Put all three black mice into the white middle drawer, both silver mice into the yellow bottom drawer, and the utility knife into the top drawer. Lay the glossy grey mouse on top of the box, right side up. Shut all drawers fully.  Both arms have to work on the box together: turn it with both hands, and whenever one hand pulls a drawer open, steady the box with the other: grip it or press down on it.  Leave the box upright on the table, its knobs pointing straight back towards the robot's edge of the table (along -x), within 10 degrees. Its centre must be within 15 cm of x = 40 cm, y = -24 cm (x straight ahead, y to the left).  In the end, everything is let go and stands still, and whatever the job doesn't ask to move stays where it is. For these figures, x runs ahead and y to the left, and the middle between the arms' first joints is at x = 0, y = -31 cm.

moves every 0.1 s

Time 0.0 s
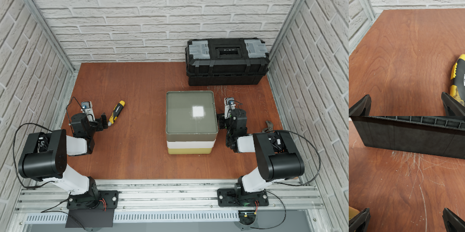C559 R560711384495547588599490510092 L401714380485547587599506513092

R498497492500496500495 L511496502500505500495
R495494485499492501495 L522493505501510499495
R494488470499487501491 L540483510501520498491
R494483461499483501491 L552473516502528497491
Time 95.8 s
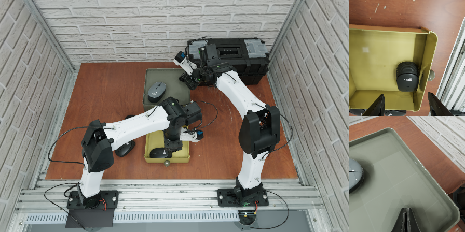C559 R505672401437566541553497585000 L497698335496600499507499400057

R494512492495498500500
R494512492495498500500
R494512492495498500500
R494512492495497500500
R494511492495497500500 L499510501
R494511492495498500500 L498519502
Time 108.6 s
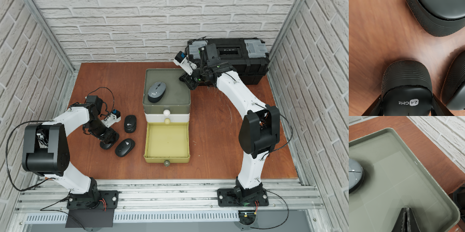C559 R505672401437566541553497585000 L422722352513599500584489446058

R494512492495497500500 L499503507504500500500
R494512492495497500500 L499501507503500500500
R494511492495497500500 L499500506
R494512492495498500500 L499500506
R494512492495498500500 L499500506
R494512492495498500500 L499500506
R494512492495497500500 L499500506
R494512492495497500500 L499500504
R494512492495497500500 L499500504
R494512492495498500500 L499500504
R494511492495498500500 L499500504
R494512492495498500500 L499500504
R494512492495497500500 L499500504
R494512492495497500500 L499500504
R494512492495497500500 L499500504
R494511492495498500500 L499500504
R494511492495498500500 L499500504
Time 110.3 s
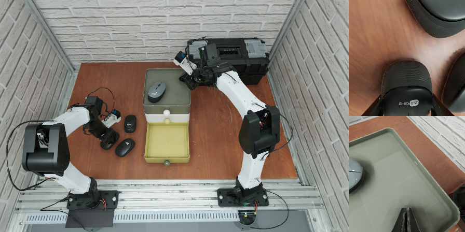C559 R505672401437566541553497585000 L422723352514599501584489446058

R494512492495498500500 L499500504502500500519
R494511492495497500500 L499500504502500500519
R494512492495497500500 L499499502501500500512
R494512492495497500500 L499496498
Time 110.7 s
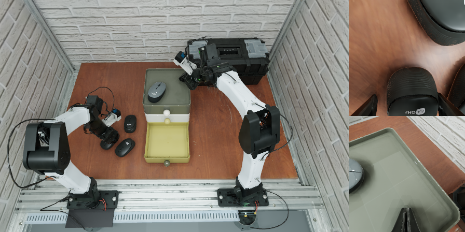C559 R505672401437566541553497585000 L422724354514599504584490446076

R494512492495498500500 L499496497
R494512492495498500500 L499496497
R494512492495498500500 L500485497
R494512492495497500500 L500474497
R494512492495497500500 L500454500
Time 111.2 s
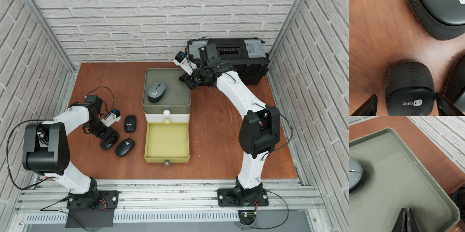C559 R505672401437566541553497585000 L421722353514599501584489446076

R494511492495497500500 L500438501
R494511492495498500500 L509435498509496498495
R494511492495498500500 L518440491514492497495
R494512492495498500500 L537453484518488495491
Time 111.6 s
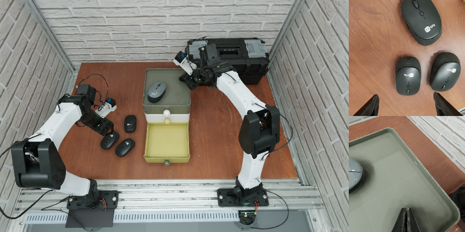C559 R505672401437566541553497585000 L424701355514598516585496448070

R494512492495497500500 L553464486521485493491
R494512492495497500500 L562478489521483492491
R494511492495497500500 L562484499523480493493
R494511492495498500500 L562487508525478493500
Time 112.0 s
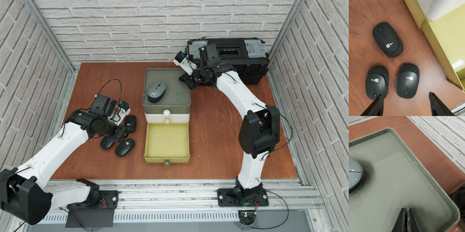C559 R505672401437566541553497585000 L446694347519592534587500451059

R494512492495498500500 L562488514527476492500
R494512492495498500500 L561490519529474491500
R494512492495497500500 L561491522530473489500
R494512492495497500500 L561497526531472489500
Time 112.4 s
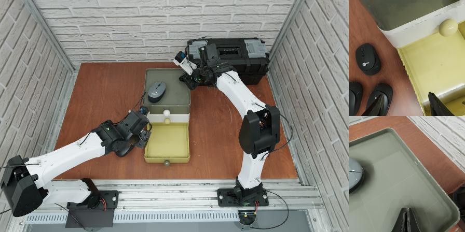C559 R505672401437566541553497585000 L468695346517582554592506462058

R494511492495497500500 L561500528533472488500
R494512492495498500500 L556500533537472486500
R494511492495498500500 L553497537540473484500
R494512492495498500500 L540489539539476482500
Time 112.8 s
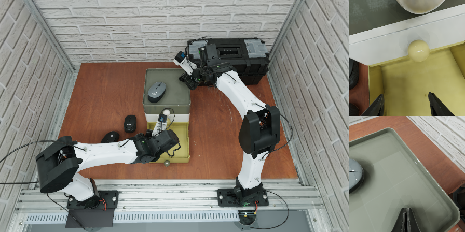C559 R505672401437566541553497585000 L485705351507565576597513481058

R494512492495497500500 L529484539537478482500
R494512492495497500500 L517476530529483484500
R494512492495497500500 L510475520520488487500
R494511492495498500500 L505476511514492490500
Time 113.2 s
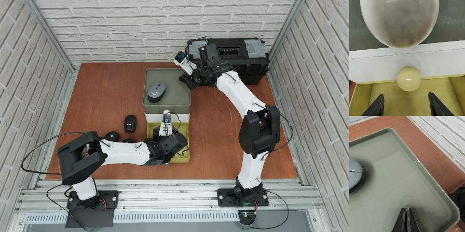C559 R505672401437566541553497585000 L490704358502547588600507495058

R494512492495498500500 L503481507510494492500
R494512492495498500500 L503485505508496494500
R494511492495497500500 L502488504506496495500
R494512492495497500500 L501491503505497497500
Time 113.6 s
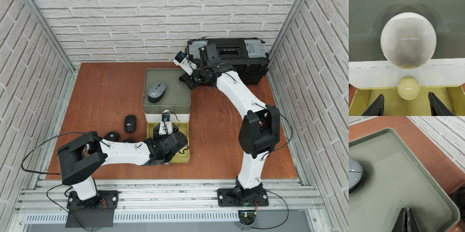C559 R505672401437566541553497585000 L490701360501542591600502498058

R494511492495497500500 L501494501503498498500
R494511492495498500500 L501496500
R494512492495498500500
R494512492495498500500
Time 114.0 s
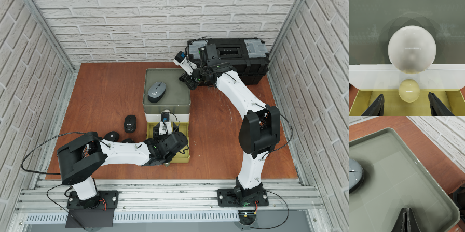C559 R505672401437566541553497585000 L490700360500539592600501500058

R494512492495497500500
R494512492495498500500
R494512492495497500500
R494512492495497500500
R494511492495498500500 L503501506
R494511492495498500500 L505501513499499501500
R494512492495498500500 L505502512
R494512492495497500500 L501505508
R494512492495497500500 L497508503498500503495
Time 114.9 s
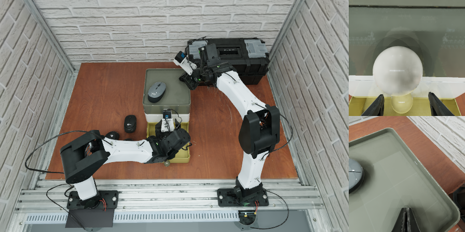C559 R505672401437566541553497585000 L492698363499538592600498501057

R494511492495498500500 L497508501498501503495
R494512492495498500500 L497508501498501503490
R494512492495498500500 L497508501498501503490
R494512492495497500500 L498507501498501502490
